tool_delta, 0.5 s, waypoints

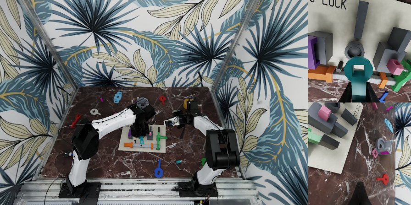R 106 788 487, -68 63 37, -20 -65 73, 0. L -67 813 380, 4 100 -5, 99 -3 16, 20. Camera 890, 1 79 62, 100 -1 0

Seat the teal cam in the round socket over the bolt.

R500500500500500500500 L503496511503499499487
